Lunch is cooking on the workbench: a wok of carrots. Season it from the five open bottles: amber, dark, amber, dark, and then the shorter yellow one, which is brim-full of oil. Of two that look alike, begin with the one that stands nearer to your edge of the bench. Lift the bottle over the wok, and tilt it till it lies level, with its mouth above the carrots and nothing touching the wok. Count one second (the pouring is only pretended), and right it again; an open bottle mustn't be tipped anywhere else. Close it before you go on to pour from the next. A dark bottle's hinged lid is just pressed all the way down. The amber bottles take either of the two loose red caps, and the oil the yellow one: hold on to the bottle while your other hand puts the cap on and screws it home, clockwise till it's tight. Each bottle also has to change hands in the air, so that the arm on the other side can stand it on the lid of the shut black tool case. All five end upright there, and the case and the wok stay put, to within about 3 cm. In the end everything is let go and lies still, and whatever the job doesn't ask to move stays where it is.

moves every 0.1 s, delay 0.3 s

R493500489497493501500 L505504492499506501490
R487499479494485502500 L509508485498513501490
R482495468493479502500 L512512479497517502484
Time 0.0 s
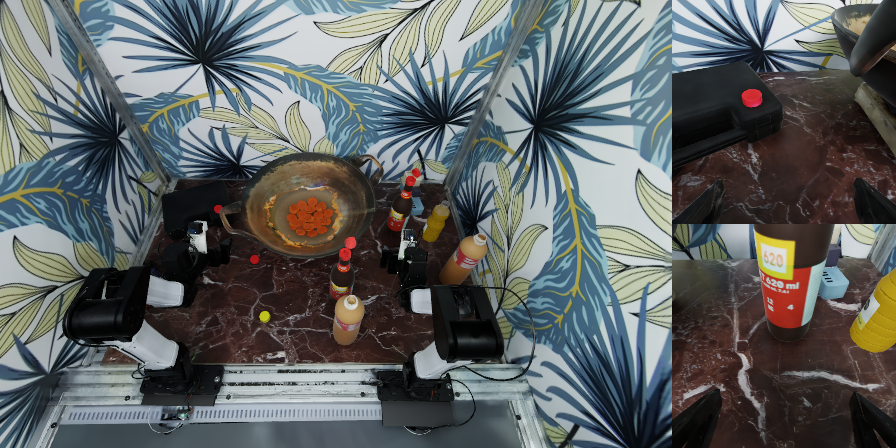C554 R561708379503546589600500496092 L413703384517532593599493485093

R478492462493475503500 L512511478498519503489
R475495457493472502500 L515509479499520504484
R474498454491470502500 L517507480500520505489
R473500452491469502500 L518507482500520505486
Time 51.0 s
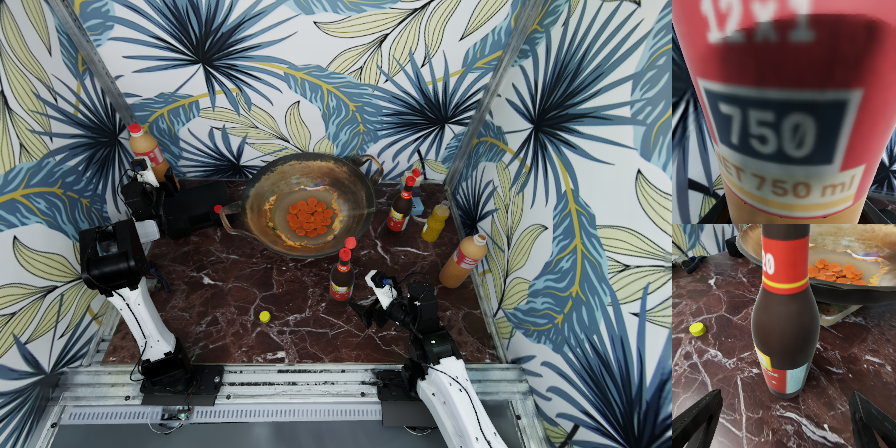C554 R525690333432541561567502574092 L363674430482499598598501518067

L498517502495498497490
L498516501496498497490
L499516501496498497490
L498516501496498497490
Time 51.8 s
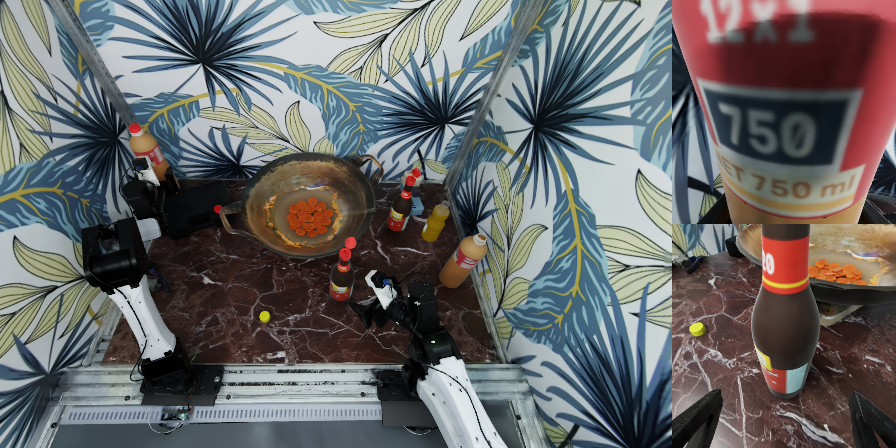C554 R525690333432541561567502574092 L362677432479502598598500521067

hold
L500498500
L500498500
L500498500
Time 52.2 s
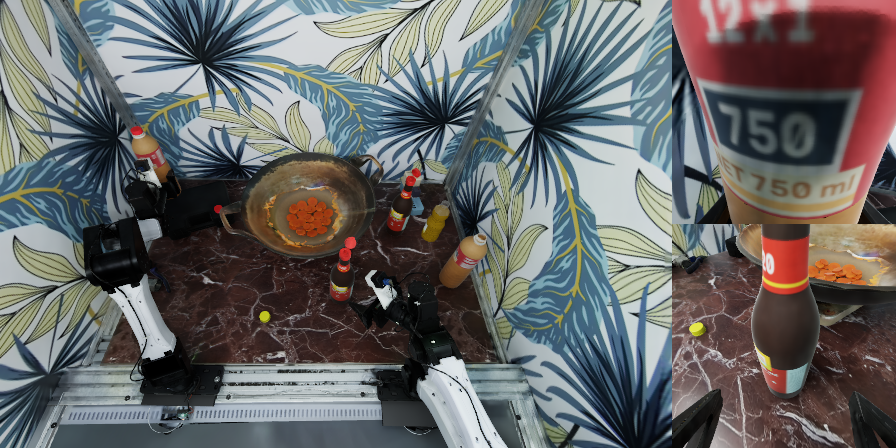C554 R525690333432541561567502574092 L362679432478505597598499522067

L500498500
L500498500
L500498500
L500498500
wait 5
R494497509506502502500 L500509500
R487494519513503505500 L500519500502500501490
R480497524515503507500 L500527500
R479495527515503509500 L500532499499500500490
R481490528515503510500 L501523497
R482485527517503511500 L502512496
R483484525516502511500 L502505495
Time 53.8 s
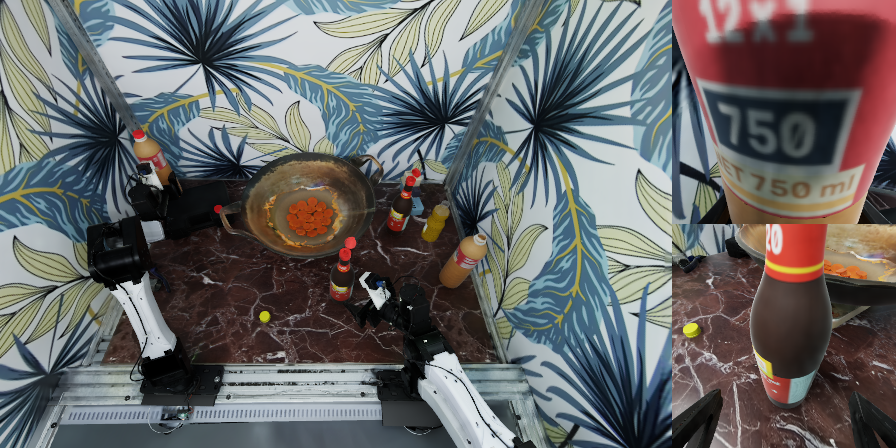C554 R521695335431539562567501574092 L361684433478503598598499522067

R482486522515502511500 L502506495
R484490519512501509500 L502507495499500499521
R486494516509501508500 L501507496498500499521
R490485513510501507500 L501504498499500499519
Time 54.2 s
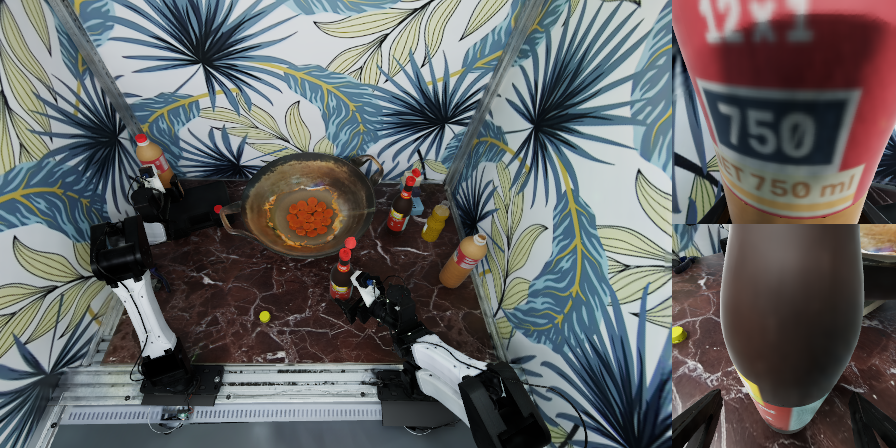C554 R515703341431536563568502574092 L361686433478503598598499522067

R493482509509501506500 L501508498497500499500
R496482505507501505500 L501509499496500499500
R497487504505500504500 L501508499496500499500
R497491502503500503460 L504501486497500499500
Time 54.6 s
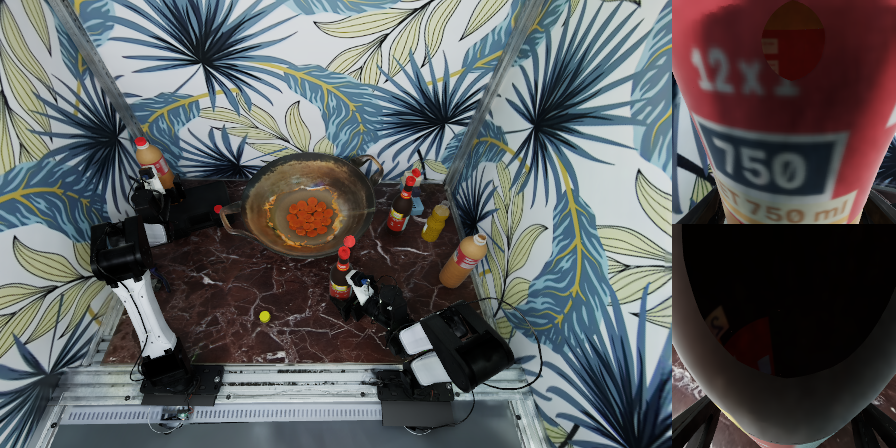C554 R512706344430532564568503573092 L361686432478500598598500522086

R497493502503500502460 L507496472498501499500
R498495501502500501460 L506490472
R498496501502500501460 L506475471504501501500
R498496501502499501460 L507469468505501502500
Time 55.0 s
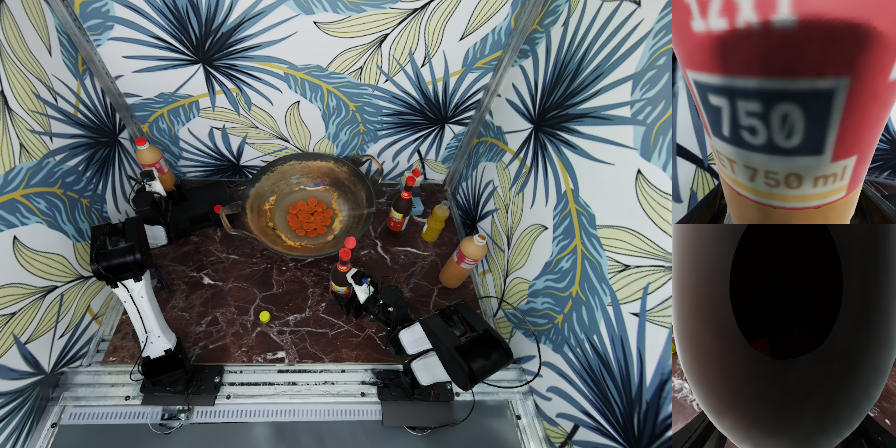C554 R512704345430528565568502573070 L362689430478505597598499522086

R498496501502499501460 L505475472504501502500
R499481501505499502490 L503475470504500502500
R499467501508499504490 L502475467504500502500
R499465501509499504490 L501482470503500501500
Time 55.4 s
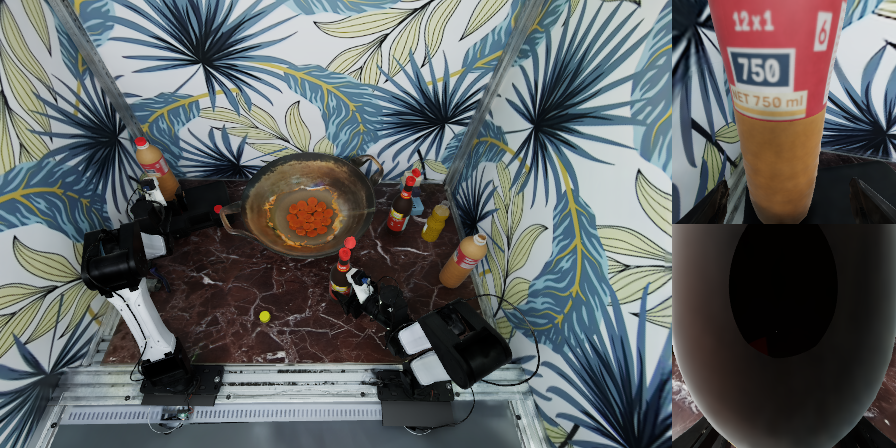C554 R512704345430528566569502572066 L367688420479508597598498521086

R497466504510499505490 L498482483504500501500
R495466507512499506490 L496484496504500502500
R495466508513499506490 L497491498503500501500
R495466508513499506490 L497492498
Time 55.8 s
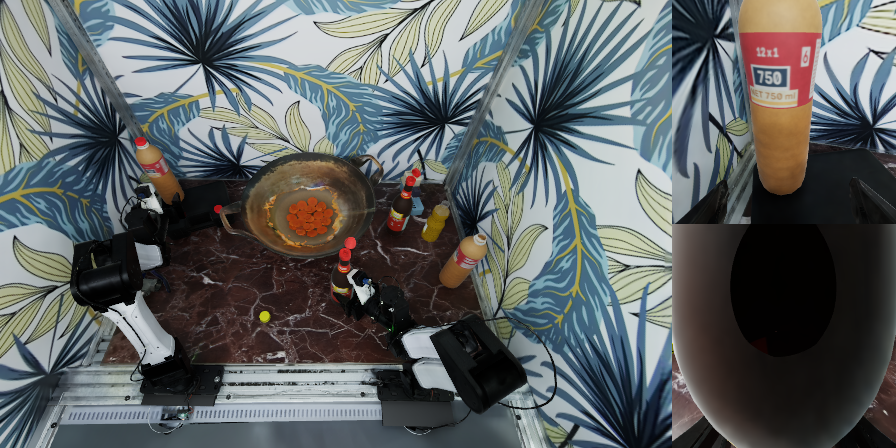C554 R513704343431531565569503572066 L368684410479507597598498521086

R494466509513499506490 L497492499
R495466509513499506490 L497492499
R495466508512499506490 L497493499
R495466508512499506490 L497493499
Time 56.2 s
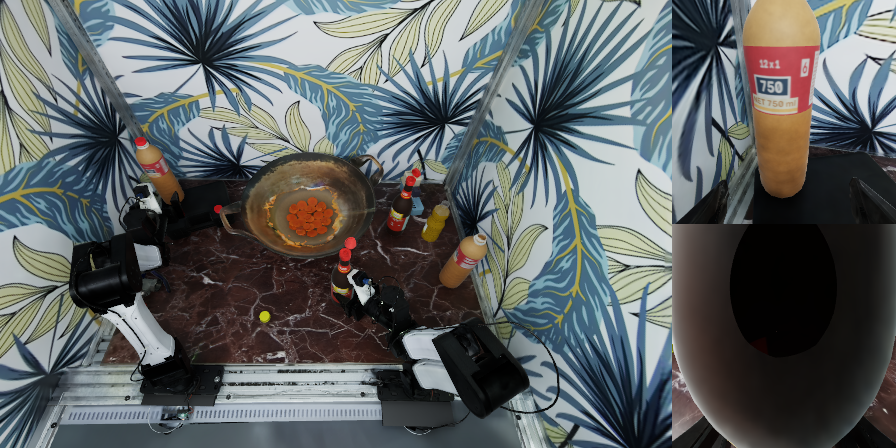C554 R513704343431531565569503572066 L368683410479506598598499521086

R494468508512499506490 L499494499
R495473508510499505490 L500496500
R497477505502500501490 L500497500
R499479502495500498490
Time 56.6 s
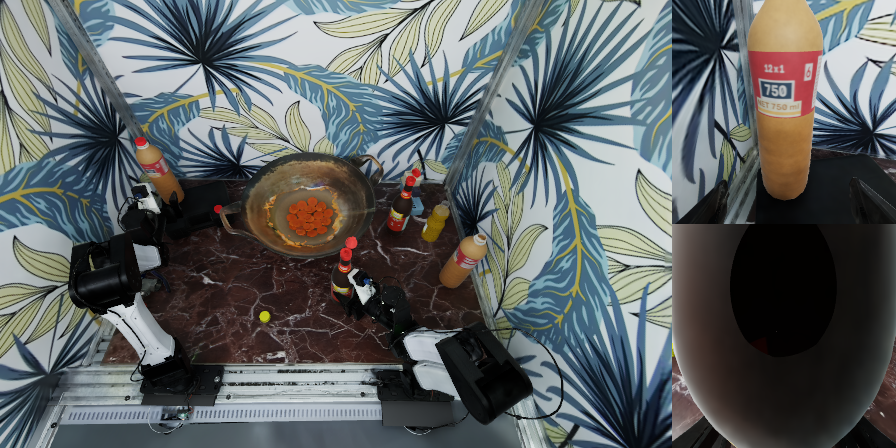C554 R513701343430529566569502572066 L368682409478504598598499522086

R502469500494502497490
R504469500492504496490
R506483499489504494490
R509488500488507494490
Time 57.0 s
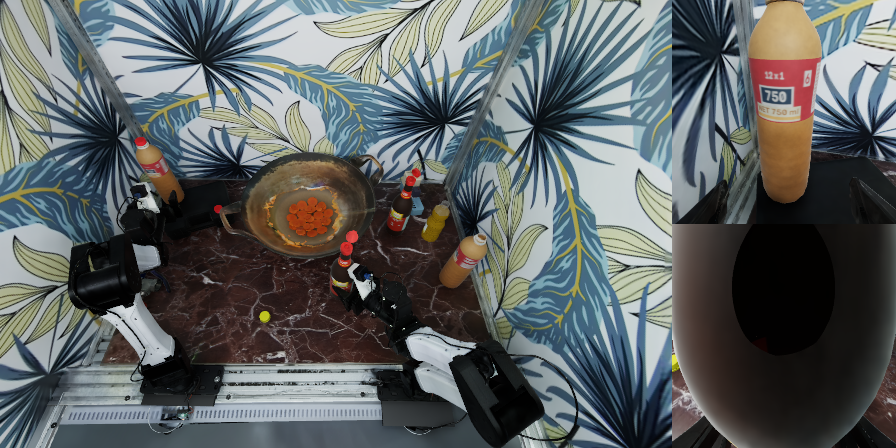C554 R512693345430524567569500572066 L368681409479503598598499521086

R512488501489509494490
R513479501491511495490
R511478502495509497490
R512469503498510498490
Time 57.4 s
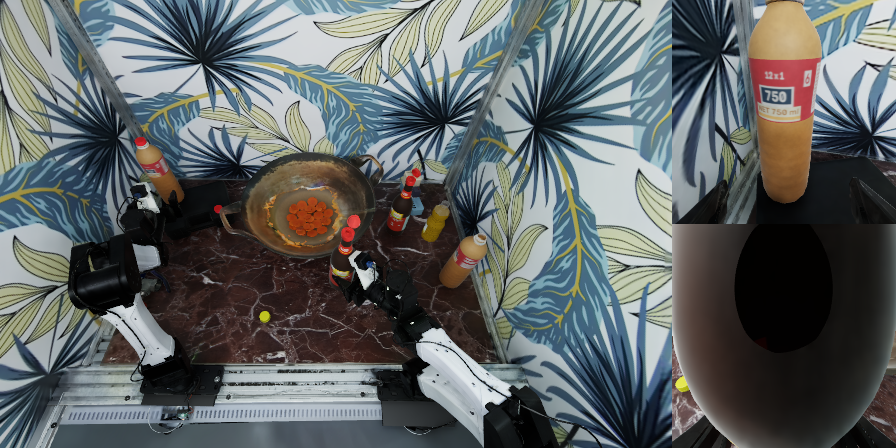C554 R512680345431526567570500572066 L368681409479503598598499521086

R513466503499510499490
R514460503499511499490
R512466503500510500490
R512463505501511500490
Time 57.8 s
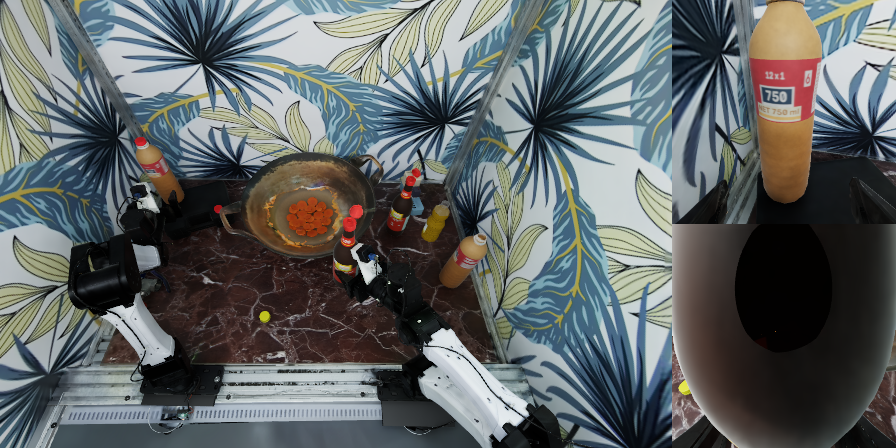C554 R514672345436531570574501567066 L368681409479503598598499521086

R513463506500511500490
R514458507500512499490
R512465508501511500490
R510466512501512500490
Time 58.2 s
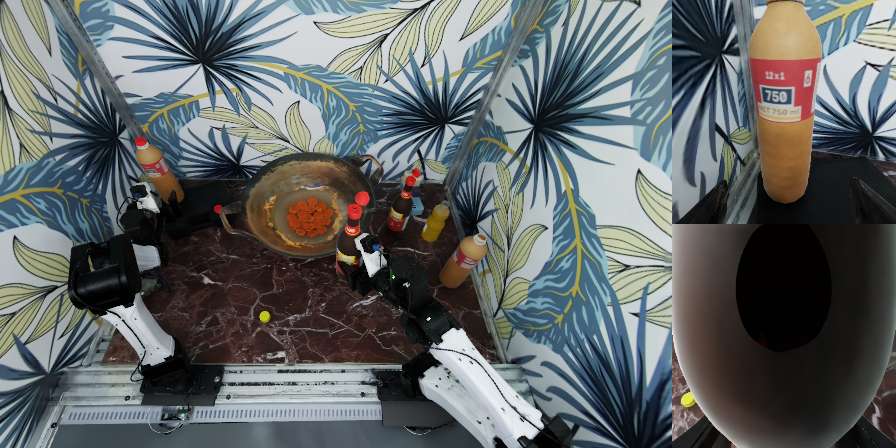C554 R515660345440530574578501563066 L368681409479503598598499521086

R509468516500512500490
R508464521500514500490
R509470518501512500490
R506470524503513501490
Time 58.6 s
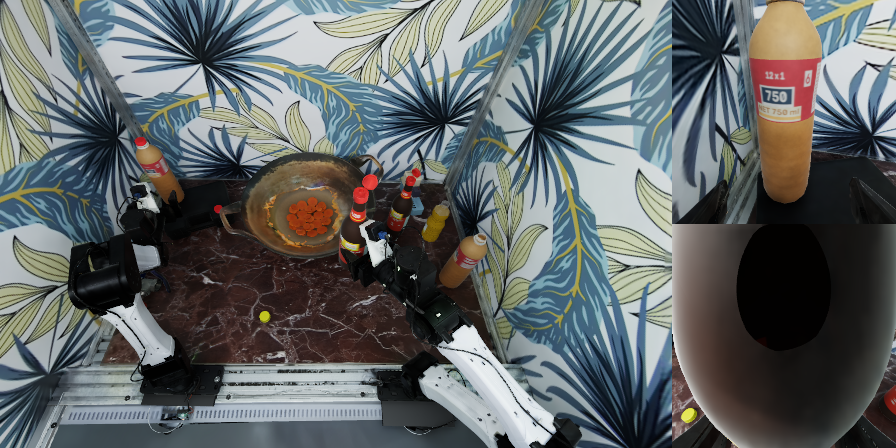C554 R517648346445528579582500557066 L368681409479503598598499521086

R503472531503513502490
R500472539502514502490
R501477531503512502490
R501480533504512503490
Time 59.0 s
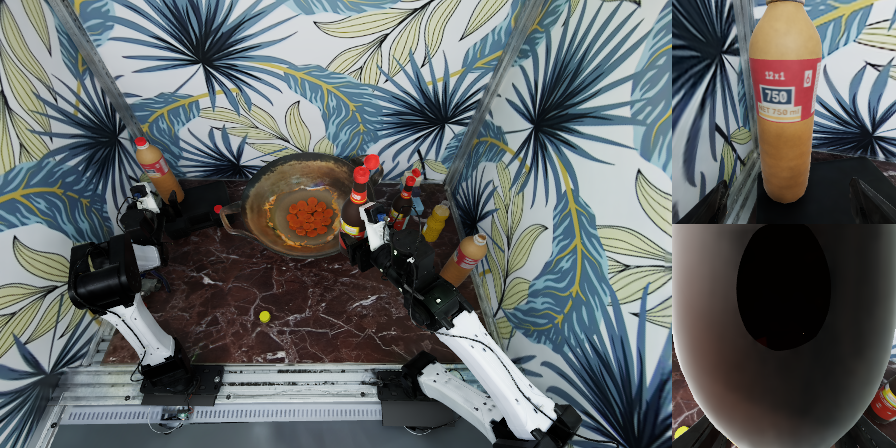C554 R517639352451528583586500551066 L368681409479503598598499521086

R500481537506513503490
R496479545507514504490
R498478539508512504490
R500478534508512505490
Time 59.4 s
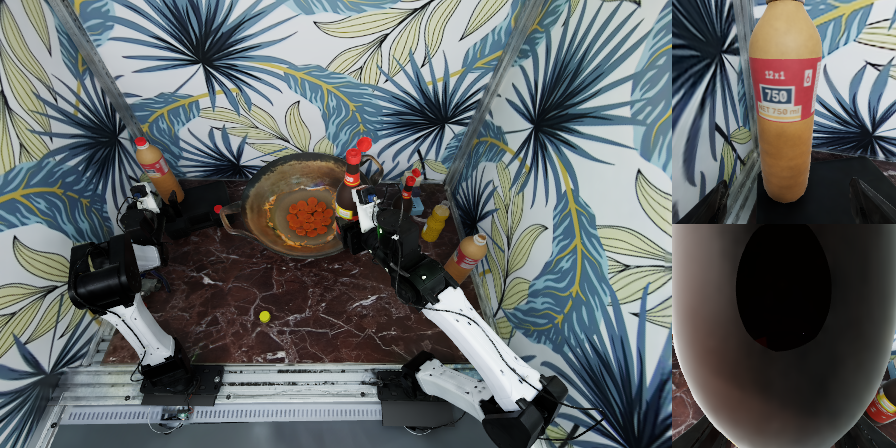C554 R514638361458532585589499545066 L368681409479503598598499521087

R503475529509511505490
R504473528509511505490
R504474526509510505490
R506476523509510505490
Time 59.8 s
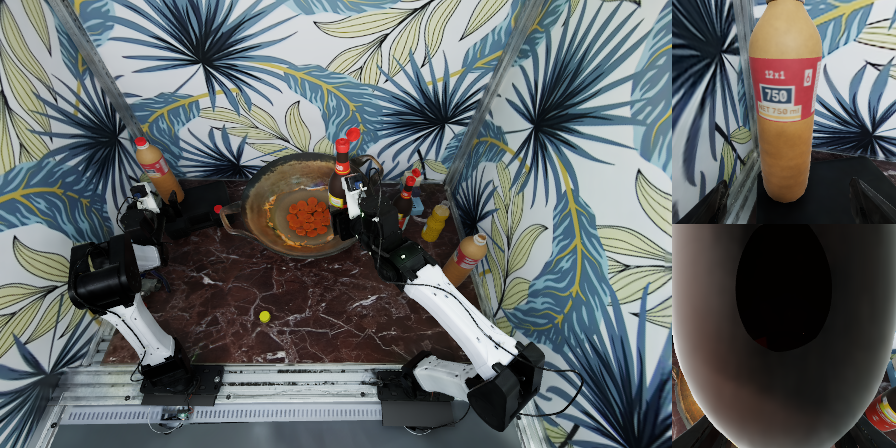C554 R510641371463534586592498540066 L368681409479504598598499521087

R507477520508509505490
R507478519508509504490
R507477518508509504490
R507477518508509504490
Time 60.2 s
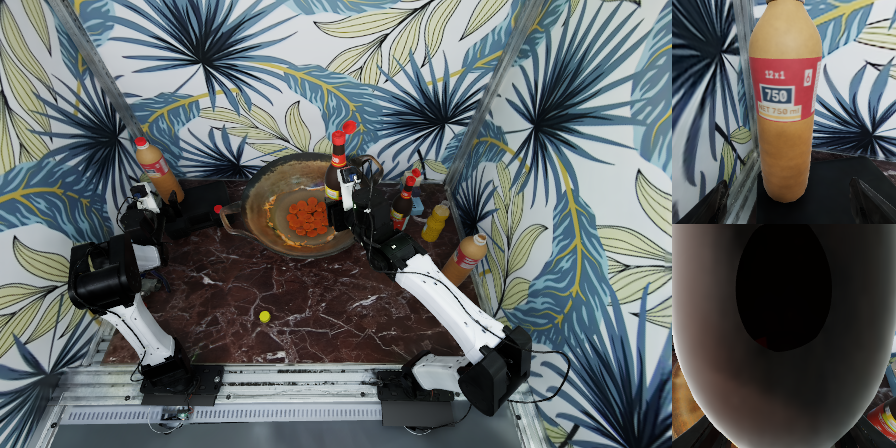C554 R508641376466533588593498537066 L368681409479504598598499521087

R507477517508509504490
R508477515508508505490
R510477512508508505490
R510476510508508504490
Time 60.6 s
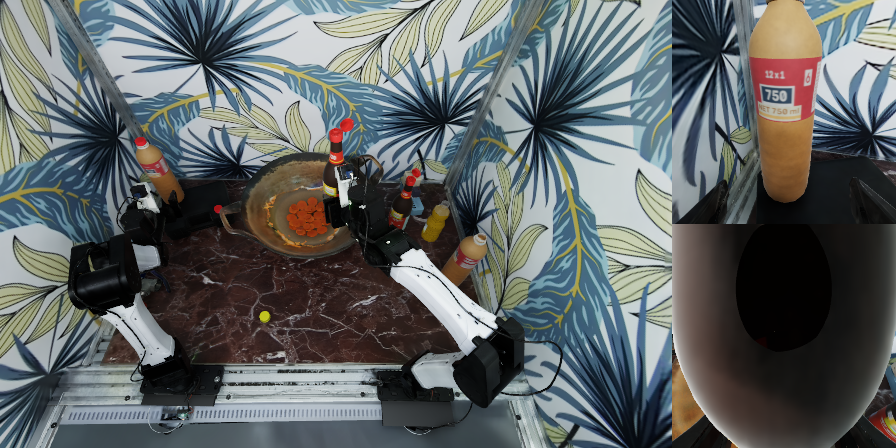C554 R507642379467533588593498536066 L368681409479504598598499521087

R510476509508507504490
R510477509508507504490
R510477509508507504490
R509478508507507504490
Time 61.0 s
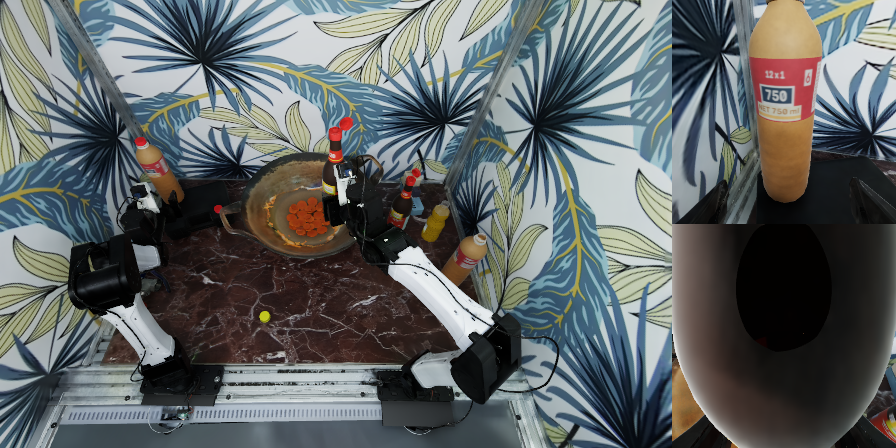C554 R507642381468533589594498535066 L368681409479504598598499521087

R507480507507505504490
R504483506506503504490
R501489504505501503490
R498491502504500503490
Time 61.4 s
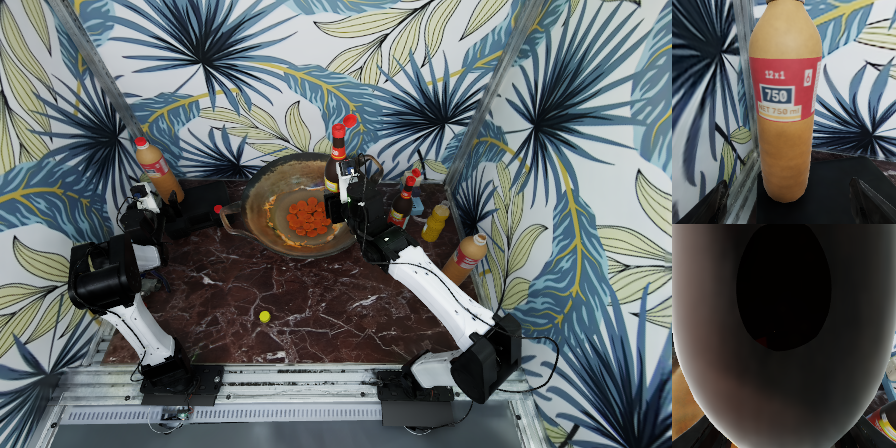C554 R508639382471531591595498531066 L368681409479503598598499521087

R496491501504499503490
R496491501504499503490
R493494516504502502490
R490497530504505502490
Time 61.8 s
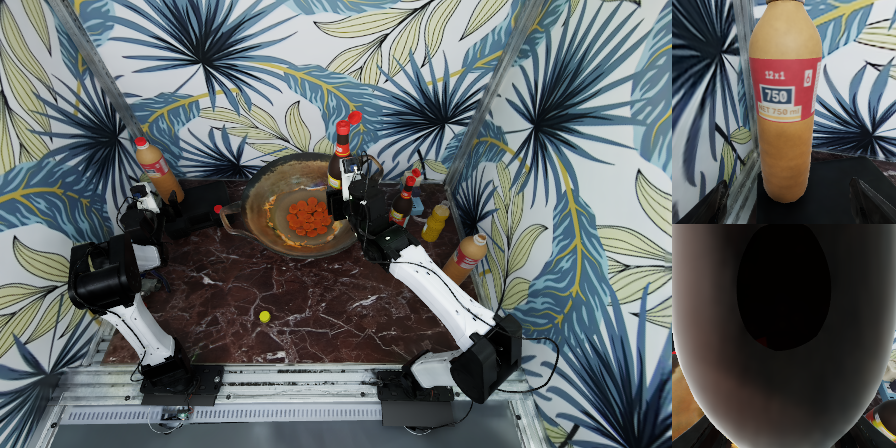C554 R510638383474529592596498528066 L368681409479503598598499521087

R487500543504507502490
R490497533505506503490
R492495531505506503490
R494491532506507503490
R492487540507509503490
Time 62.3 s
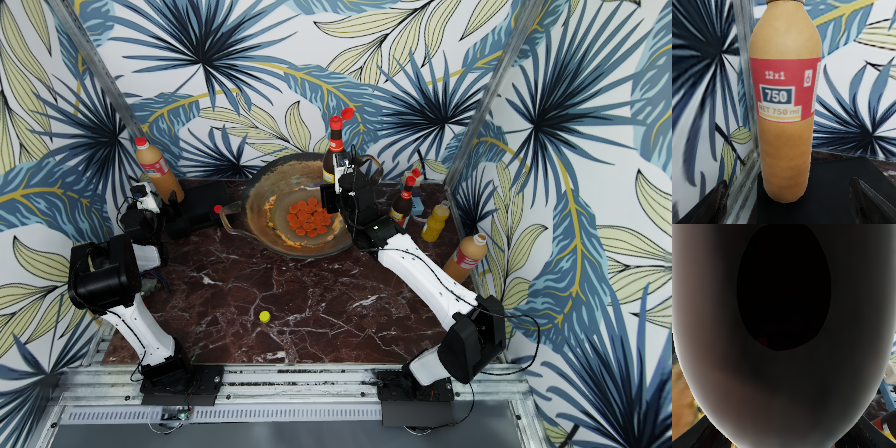C554 R506642391477531592597497525066 L368681409479503598598499521087

R494487532507507504490
R497493532506507500490
R499496534505507497490
R499494539506507495490
